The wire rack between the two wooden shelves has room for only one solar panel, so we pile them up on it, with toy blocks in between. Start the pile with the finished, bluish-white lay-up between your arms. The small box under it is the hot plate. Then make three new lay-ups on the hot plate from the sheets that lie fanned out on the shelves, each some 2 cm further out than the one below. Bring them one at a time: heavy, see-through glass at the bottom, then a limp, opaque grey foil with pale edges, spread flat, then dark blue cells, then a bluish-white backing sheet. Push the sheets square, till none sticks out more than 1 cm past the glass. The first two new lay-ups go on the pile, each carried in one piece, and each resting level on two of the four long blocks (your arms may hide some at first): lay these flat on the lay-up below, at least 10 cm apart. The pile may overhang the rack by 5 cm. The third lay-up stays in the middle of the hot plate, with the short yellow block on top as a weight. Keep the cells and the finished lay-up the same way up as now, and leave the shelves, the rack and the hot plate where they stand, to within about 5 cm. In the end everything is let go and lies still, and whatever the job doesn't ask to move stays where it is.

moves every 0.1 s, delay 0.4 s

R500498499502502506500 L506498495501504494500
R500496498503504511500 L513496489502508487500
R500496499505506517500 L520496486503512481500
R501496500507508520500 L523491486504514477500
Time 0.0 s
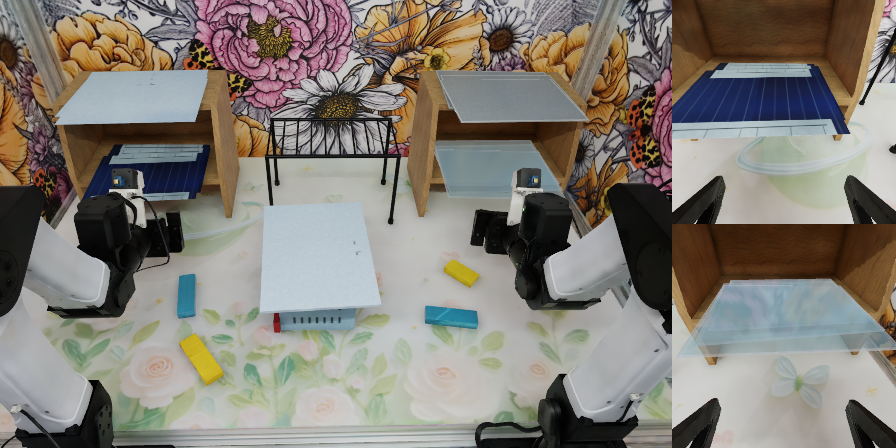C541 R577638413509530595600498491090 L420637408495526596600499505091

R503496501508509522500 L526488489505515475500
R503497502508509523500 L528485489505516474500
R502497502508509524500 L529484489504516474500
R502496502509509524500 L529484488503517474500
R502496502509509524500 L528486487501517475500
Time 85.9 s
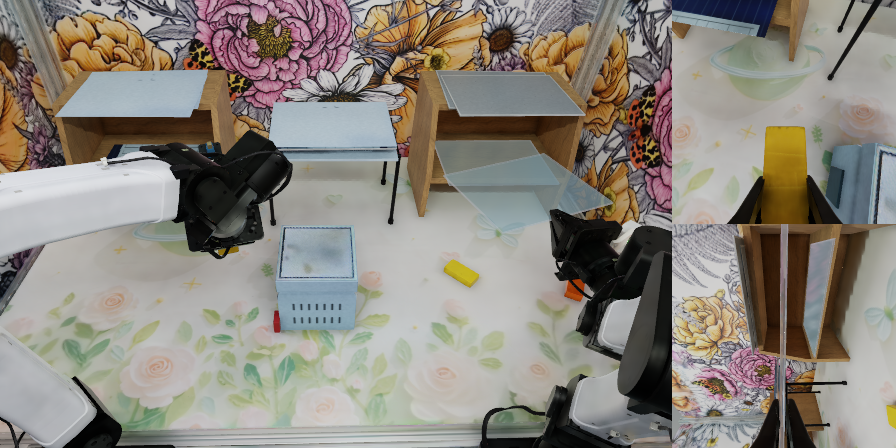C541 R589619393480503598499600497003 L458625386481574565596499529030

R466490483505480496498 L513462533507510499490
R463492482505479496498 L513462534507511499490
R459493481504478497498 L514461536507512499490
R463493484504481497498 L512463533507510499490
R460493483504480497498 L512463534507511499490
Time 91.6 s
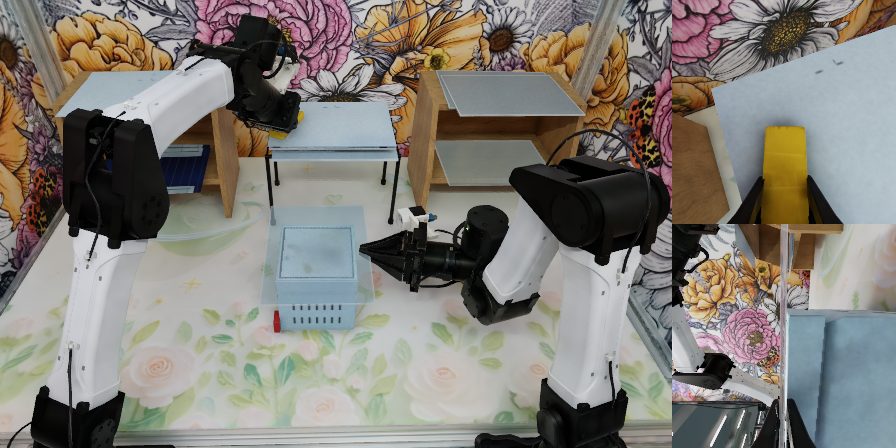C541 R512633385402501517501600500003 L479614449528570566593497463030

R512503501 L501485497500500499508
R522504499 L501471494
R530500502498504499500 L497458490501499498500
R534496505498508499500 L495452490502497496500
R527492505499508499500 L495470490500496496500
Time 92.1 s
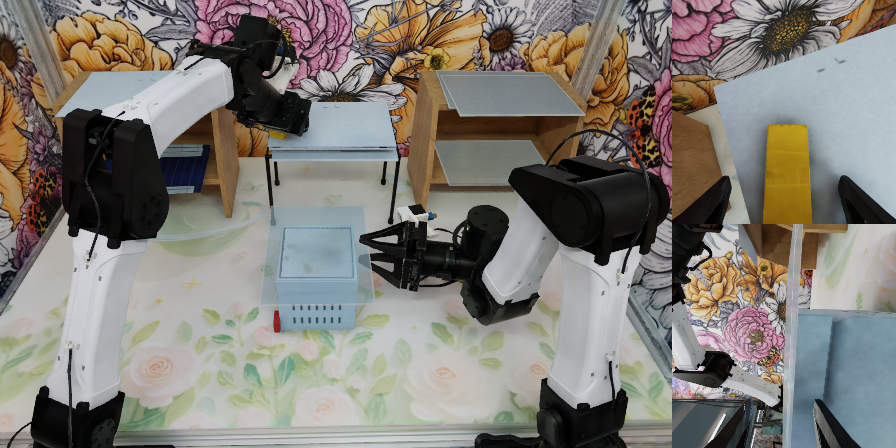C541 R512632385401500517500600502042 L478614449527570566593498464082

R525491510499511499505 L488483487500491492500
R526494516497515499505 L483492486501486488500
R530496521495519499506 L479494486504481484500
R531496524495521499500 L480485495510479481500
R532495526495522499505 L482483501514478479500
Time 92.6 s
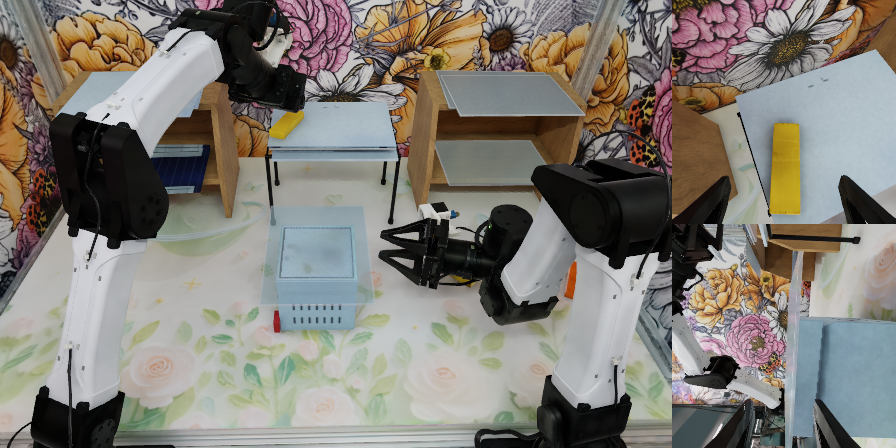C541 R521630386403500523500600503043 L476600445527569567594496466082

R533496527495523499500 L483485503514478478500
R534497527495524500505 L482489503514478478500
R535497527495524500500 L481490503514478478500
R535497526495524500506 L480490503515478478500
R537496526495524500500 L479489503516478477500
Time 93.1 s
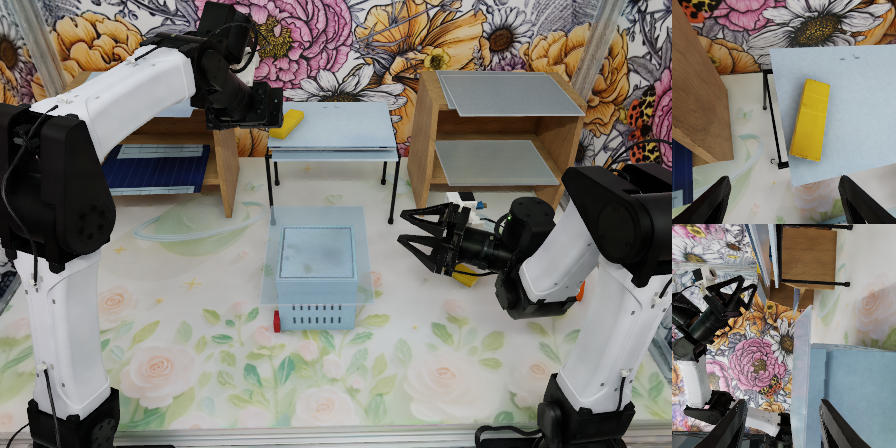C541 R529626393409500541501600503052 L466605434521569569598482488082

R537495526495525500505 L479490503516478477500
R538494527495525500500 L478491502517479477500
R538493528496525500505 L478492503517480477500
R540491529497525500500 L477494502518480477500
R540490529497525500506 L476494503518480477500
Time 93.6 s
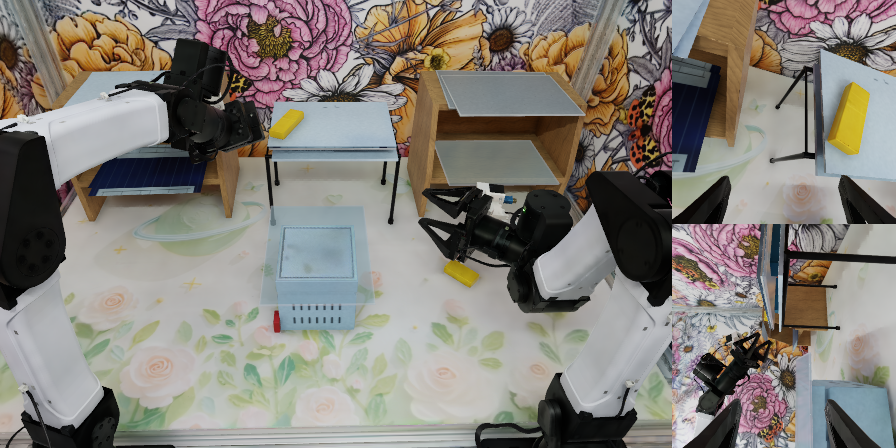C541 R539623401422501562502600502060 L456610428514560578592463512082

R541489528497525500500 L476495503519481477500
R541488527498525500505 L476494504520481477500
R542488527498525500500 L475495503521482477500
R543489526497526500505 L474495503521483477500
R544488525497526500500 L473494503522483477500
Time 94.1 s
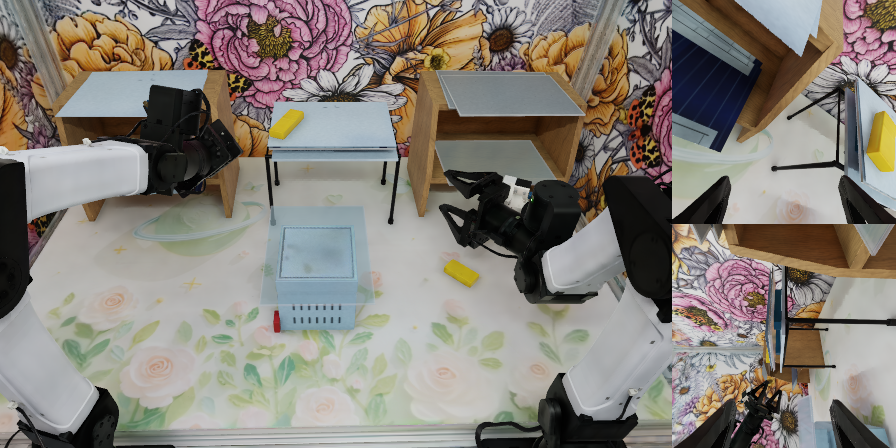C541 R549620410440503580503600498068 L446617423504550586576442530082

R544487524498526500506 L473493504523484477505
R544486523498526501500 L473493504523484477505
R544487522498525501505 L473497505523485477500
R544488521497525501500 L473502506522486477500
R543490520497525501505 L473507505522487478500
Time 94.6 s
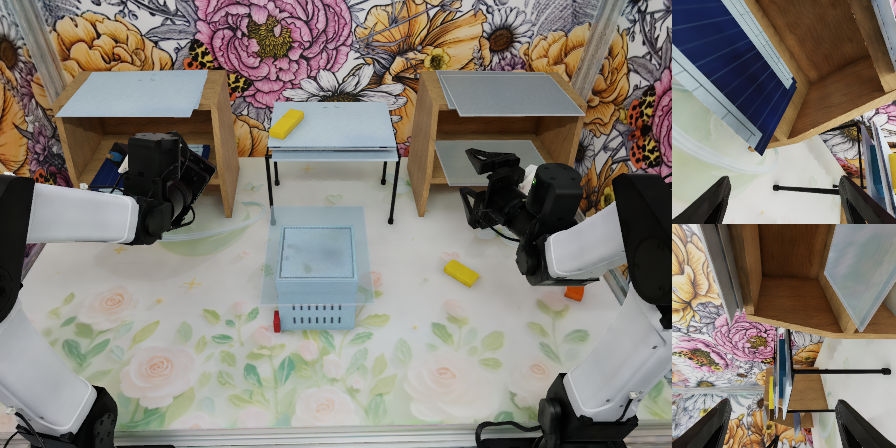C541 R560616419462505592503600496075 L434626419493539592553423536083

R543492520496525502500 L473507504524488478500
R543495521495525502505 L474504506526488478500
R543497522494525503500 L474502506527489478500
R539500525495522503500 L476496514527491481500
R535503525495518502500 L479490520525493484500
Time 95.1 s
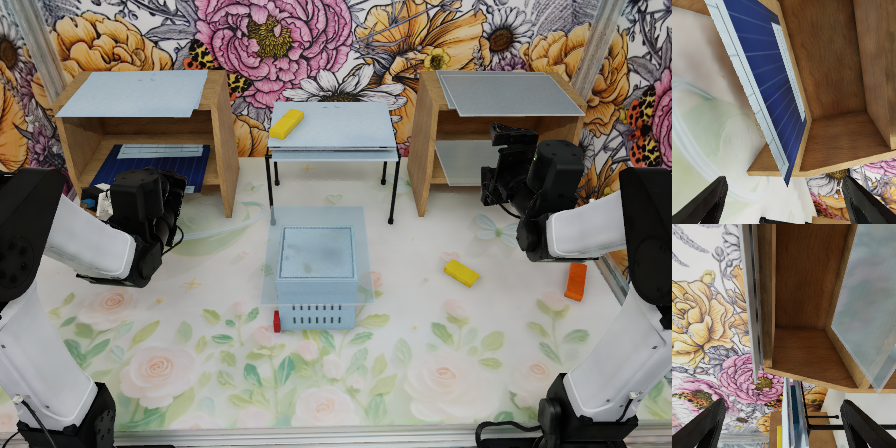C541 R570609428486503599503600497083 L422634417482525595526408529087

R527506518495513502500 L486484519521496489500
R522507514496509502500 L493478521518499493500
R520505513497507502500 L497479520514500496500
R518500515499506502500 L499487519509501498500
R517497514500505502500 L499494517506501499500
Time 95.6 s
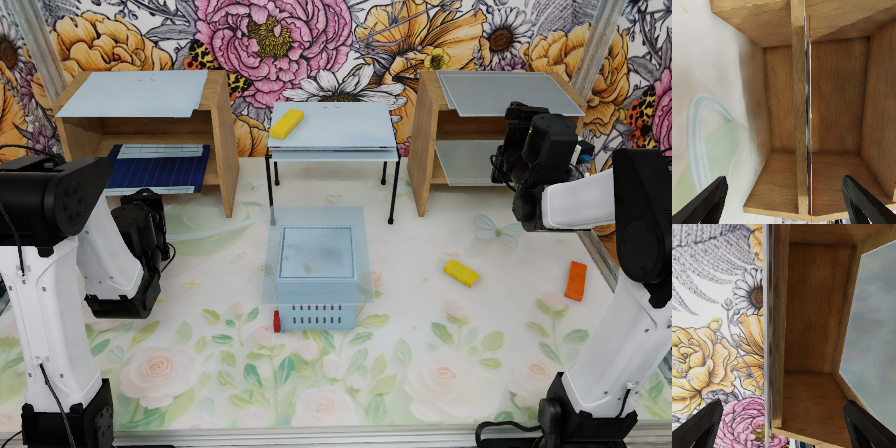C541 R580606438508505600502600495087 L411644419471514595502401515087

R514497509500504502500 L500499512504501499500
R514495504501504502483 L501502508502502499484
R513495502501504502483 L502503505502502500484
R512493501502504502491 L503503504502502500491
R512490501503504502500 L504502505
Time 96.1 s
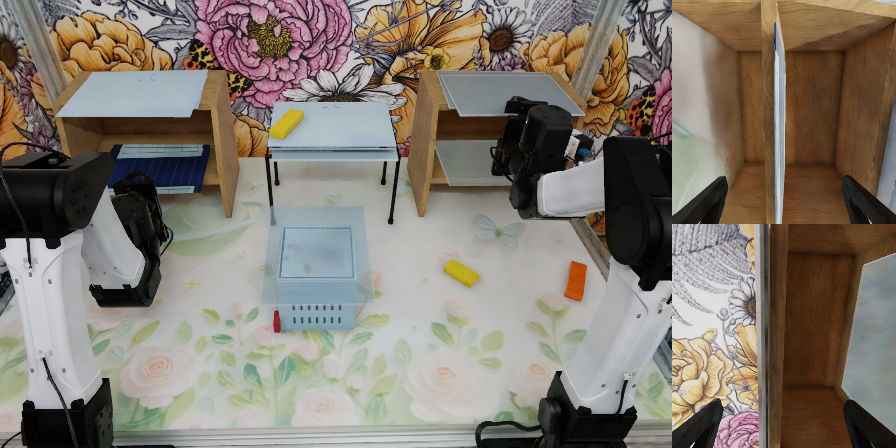C541 R582605443511505599502600495087 L408638425469503595498400503087

R512487501504504502500 L504502505
R512486501504504502500 L503501504
R512488501503504502500 L503497502503502500500
R512489501503504502500 L502495501
R512491501502504502500 L501495501
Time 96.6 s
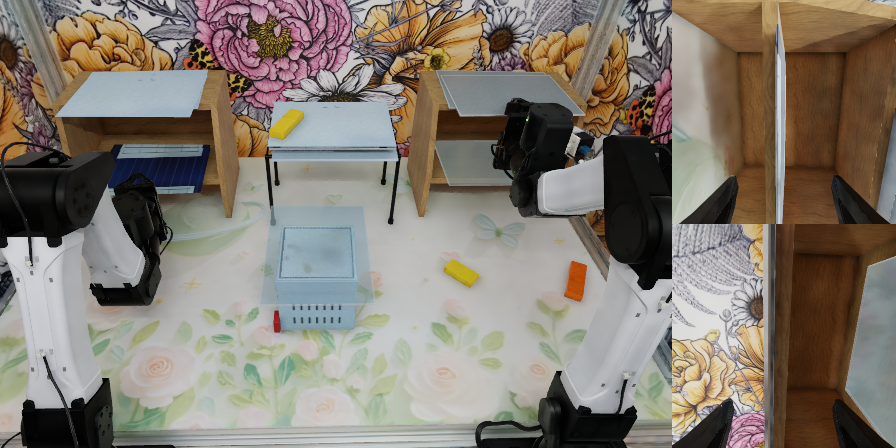C541 R582605443511504599502600496070 L408639426469503595498400503071

R512491501502504502500 L500498501
R512492501502504502500
R512493500502504502500
R511495500501503501500 L500502499
R507497500
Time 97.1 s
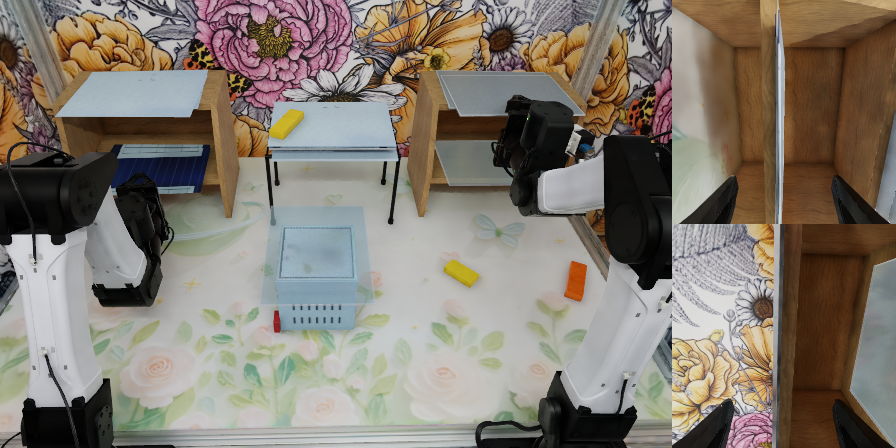C541 R582603444511503599502600497070 L409638427471501596498400500071

R503498500
hold
hold
hold
R499501500500500500460
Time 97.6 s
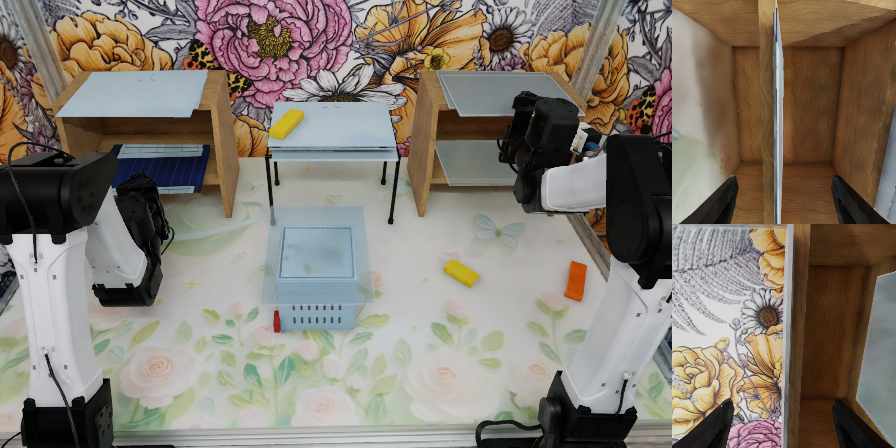C541 R585601444515501599501600499070 L409638427471500596498400500071

R499500500500499500460
R499500500500499500460
R499500500500499500469
R499500500500499500478
hold
